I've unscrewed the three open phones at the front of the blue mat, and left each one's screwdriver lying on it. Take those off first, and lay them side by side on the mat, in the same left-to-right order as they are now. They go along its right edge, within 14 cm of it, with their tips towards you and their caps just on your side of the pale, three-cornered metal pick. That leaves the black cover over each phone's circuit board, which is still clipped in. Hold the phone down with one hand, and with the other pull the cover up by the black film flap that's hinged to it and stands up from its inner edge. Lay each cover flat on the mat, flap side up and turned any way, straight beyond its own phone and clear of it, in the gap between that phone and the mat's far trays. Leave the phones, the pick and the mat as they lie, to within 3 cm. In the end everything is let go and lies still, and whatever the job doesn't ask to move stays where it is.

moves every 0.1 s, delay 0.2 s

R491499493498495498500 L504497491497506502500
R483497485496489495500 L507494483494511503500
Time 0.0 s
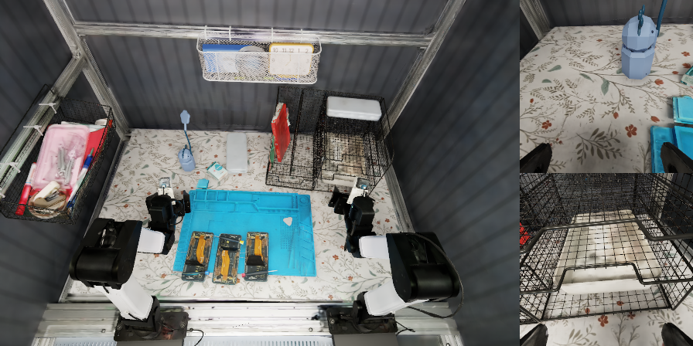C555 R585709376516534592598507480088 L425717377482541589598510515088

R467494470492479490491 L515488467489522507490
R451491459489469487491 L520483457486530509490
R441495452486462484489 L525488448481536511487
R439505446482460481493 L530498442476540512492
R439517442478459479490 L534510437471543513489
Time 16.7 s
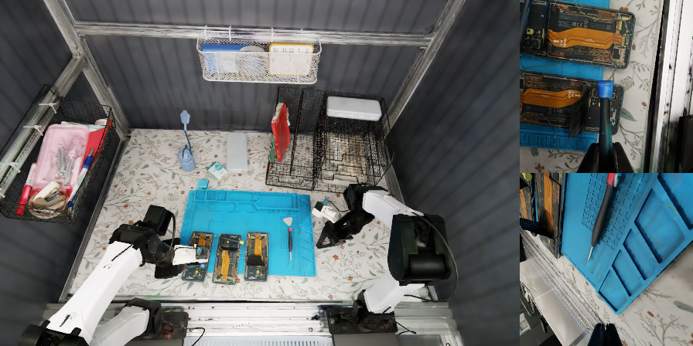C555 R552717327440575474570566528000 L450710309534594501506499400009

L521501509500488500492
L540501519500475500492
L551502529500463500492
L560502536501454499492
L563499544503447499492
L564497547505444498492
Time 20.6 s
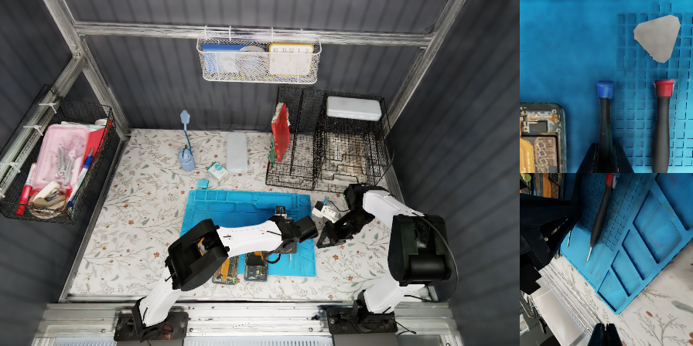C555 R552717328440576474570565528000 L522731336500594533600501497009

hold
hold
hold
L500499500499501500518
L500499500500501500518
L500499499500501500515
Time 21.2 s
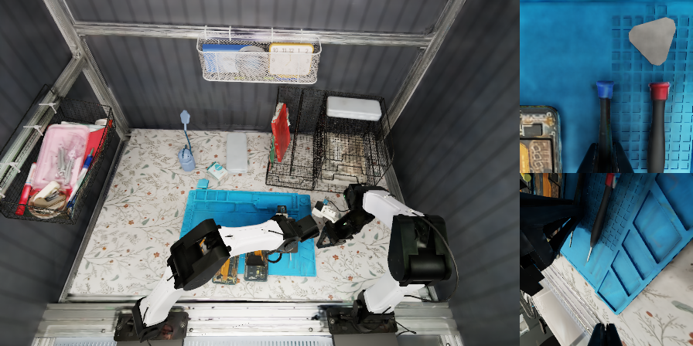C555 R552717328440576474570565528000 L523731336500594533600501496010

hold
L499483499
L499467499
L494449499500502499500
L489435499500504498500
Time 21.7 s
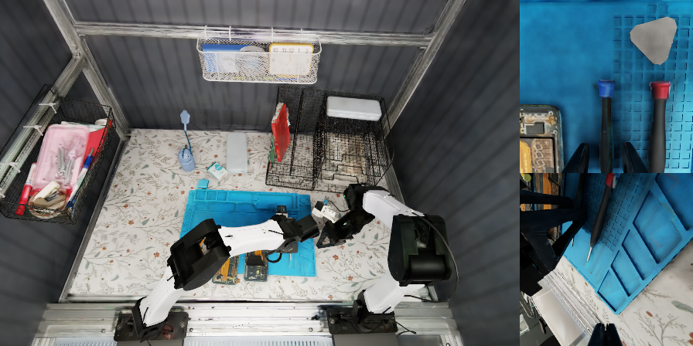C555 R552717328440576474570565528000 L522730336499595533600502496026

L480442498500517498500
L476455498500529498500
L469476498499539499500
L469491497499545500500
L474496499500549498500
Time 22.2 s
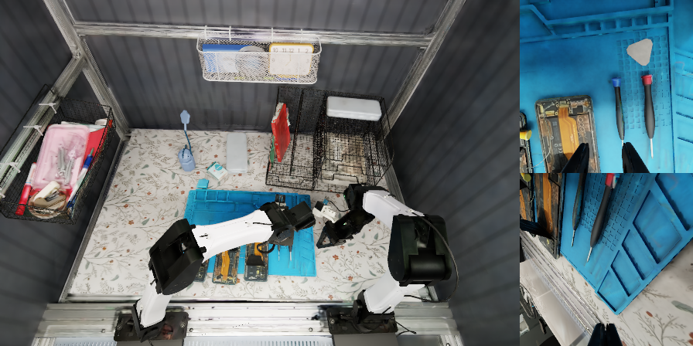C555 R552717328440576474570565528000 L516713337504595532598502482026

L479493500501551495500
L482489501502552493505
L483487501502553492505
L483489500502553493500
L482490497502554493500
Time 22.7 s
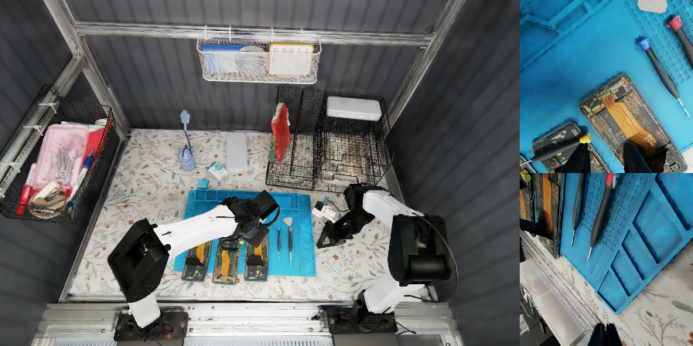C555 R552717328440576474570565528000 L499714337515596522576503436029

L480492495502554493500
L477492492501555494500
L477493490500555494500
L477494488500555494500
L484503488500547493500
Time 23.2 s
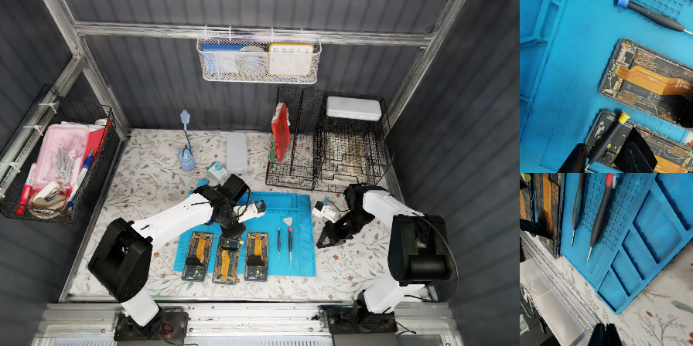C555 R552717328440576474570565528000 L487714341526596508530500405031

L489513490500539493500
L497525490499527494500
L502534489498517494500
L506525491499510494500
L509512496500506493500
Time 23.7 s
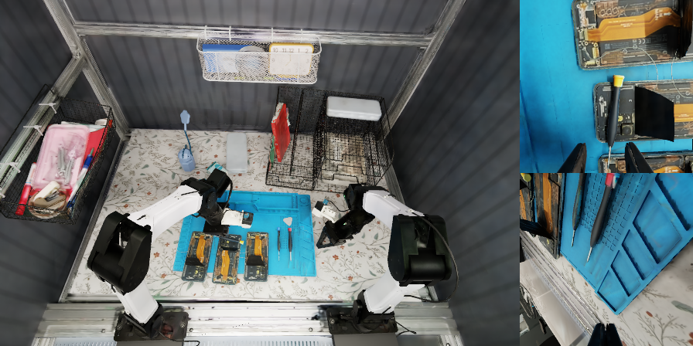C555 R552717328440576474570565528000 L478718340527596495486498401031

L510500501501504493500
L509498499501502493500
L508498498500502494500
L508498497499502494500
L506498497499501495500
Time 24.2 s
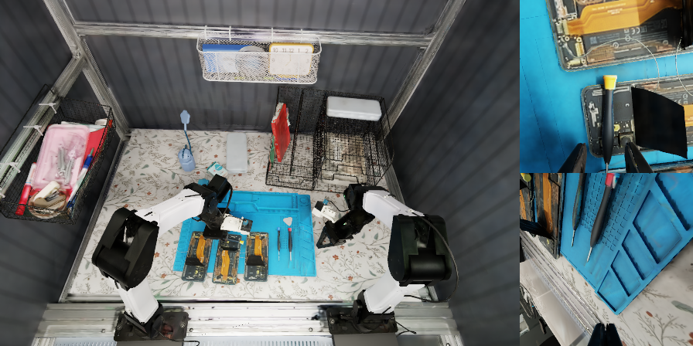C555 R552717328440576474570565528000 L478723339528596493480499402031

L504499496499501496500
L502500497
hold
L500498501
L499498501
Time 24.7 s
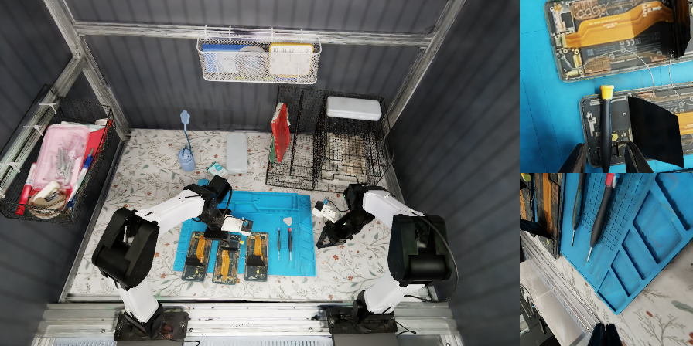C555 R552717328440576474570565528000 L480723338532594491479498402031

L499498501
L500498501
L500498500
L500498500
L500498500
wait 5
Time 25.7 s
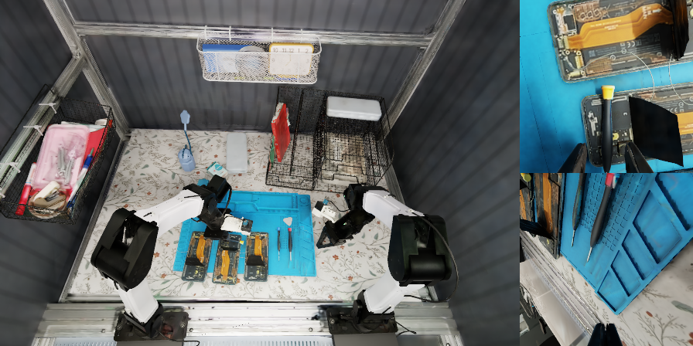C555 R552717328440576474570565528000 L480723338533594492479499402031

L499506501500499501500
L499510501
L500513501500498501500
L500515501
L500514502
L499514503
L499516502
L499518501498498502500
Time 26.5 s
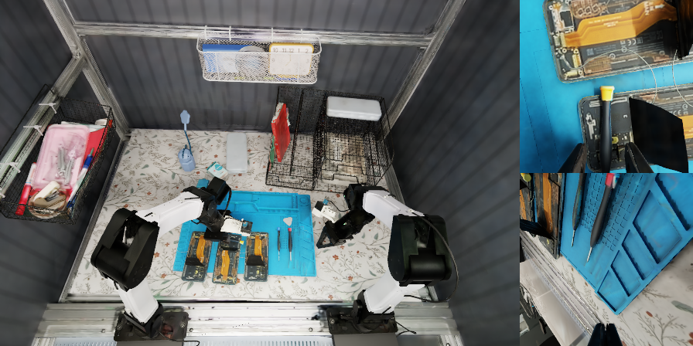C555 R552717328440576474570565528000 L480725338533594492479500402031

L498518500498498502500
L498515500498498502500
L498512500498498502500
L499511500498499502500
L499511500498499502500
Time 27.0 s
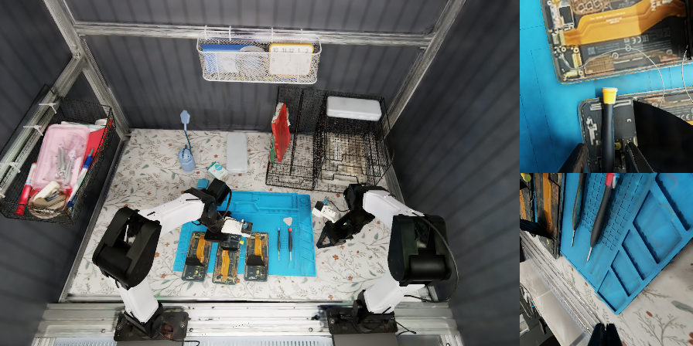C555 R552717328440576474570565528000 L480727338534594493479501402031

L498511499498499502500
L498509499498499502500
L498505500
L499502500
hold
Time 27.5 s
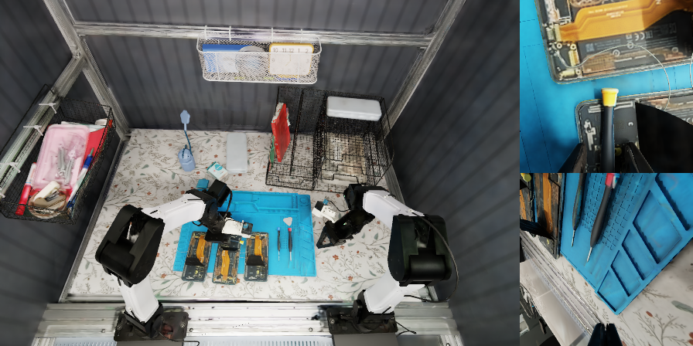C555 R552717328440576474570565528000 L480729338533594492480499402031

hold
hold
L500500501500500500470
L500501501500500500470
L500501500500500500488
L500500500500500500493
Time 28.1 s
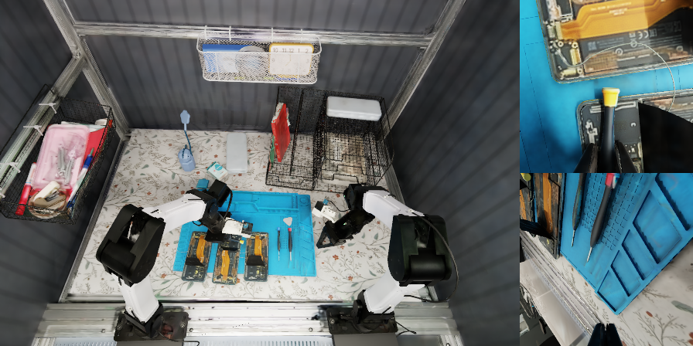C555 R552717328440576474570565528000 L480730339533594493481499402011

L500500499500500500493
L500500500500500500493
L500489500
L500479500
L500466500
L501454501
L501449501
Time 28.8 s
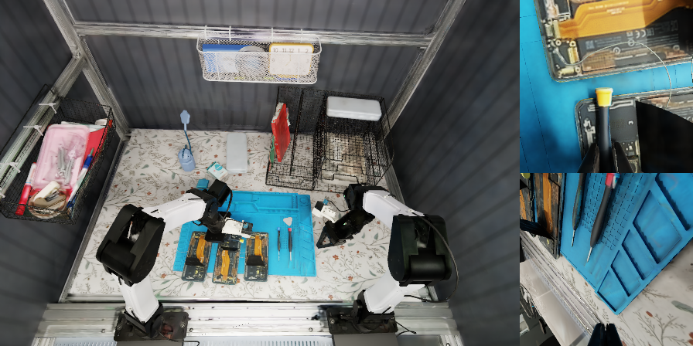C555 R552717328440576474570565528000 L479729338532594492481498402008

L500451499
L498466496
L497479494
L498487494
L499488497
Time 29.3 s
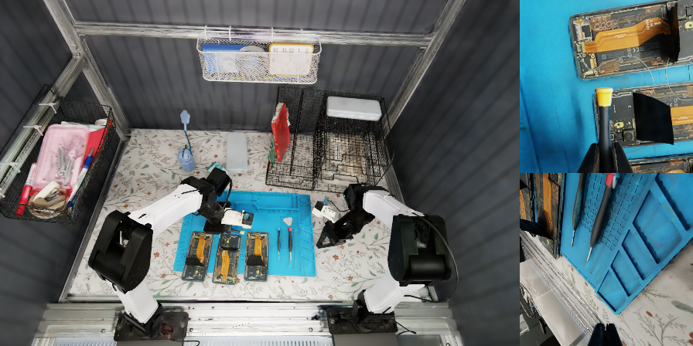C555 R552717328440576474570565528000 L480716340532594493481499402008

L500488499
L501487500
L501488501
L501491502
L501496501
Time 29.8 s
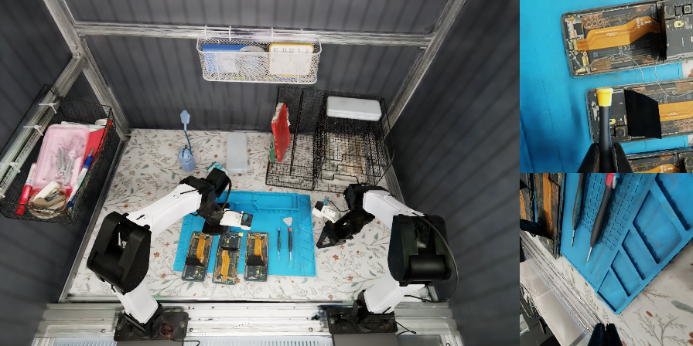C555 R552717328440576474570565528000 L479714339532595492481498402008

hold
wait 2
L507501500500494500493
L513501500500487500493
L526501501500476500493
L534502502501467500493
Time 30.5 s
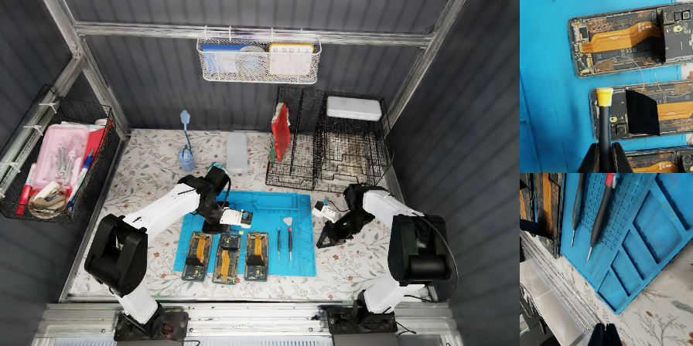C555 R552717328440576474570565528000 L480713339532594493484498401008

L539504503500459500493
L539505506500454500493
L538505509501451499493
L538506512502450499493
L539507513502449500493
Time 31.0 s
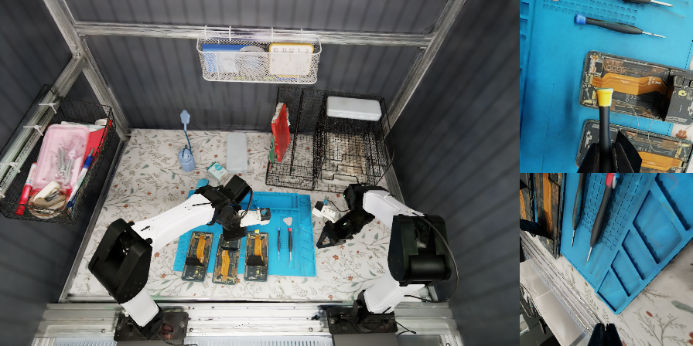C555 R552717328440576474570565528000 L494712336531595504521498402008

L540508515502448500493
L540507516503448500493
L538506515503448500493
L536507514503448500493
L533509511502448501493
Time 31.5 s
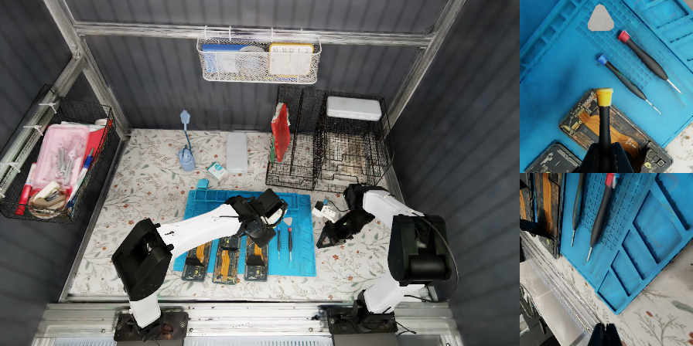C555 R552717328440576474570565528000 L511712336524595520569498428008

L526513508501449503493
L520517505501449504493
L510528503501460505493
L503539502501471506493
L493546502501482506493
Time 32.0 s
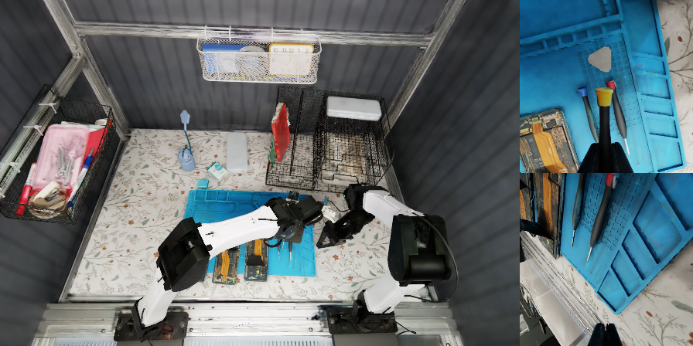C555 R552717328440576474570565528000 L529713338511595530597496476008

L492548504502490505493
L493535504503495504493
L496525505503497503493
L498517506504498503493
L497515506503499503493
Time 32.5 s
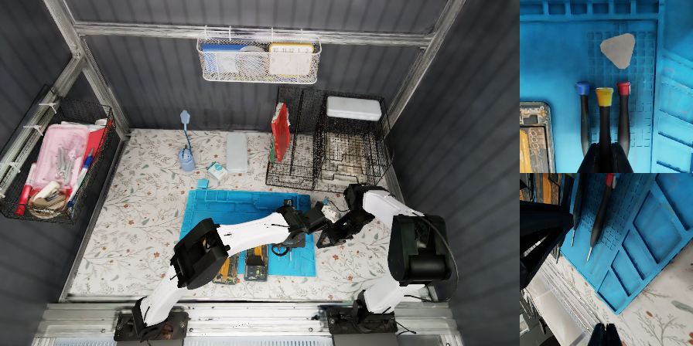C555 R552717328440576474570565528000 L528724337503596529600499495008

L496516505503499504493
L495516504503499505493
L494515503502499505493
L495511501501499503493
L498504500
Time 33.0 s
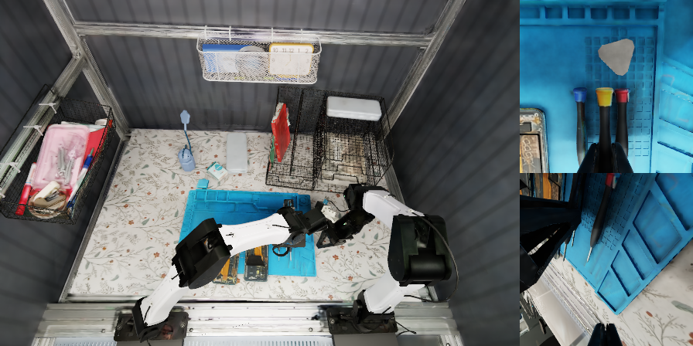C555 R552717328440576474570565528000 L529725338503595531600498496008

hold
L502498501
L501498500
L501498500
L501498500
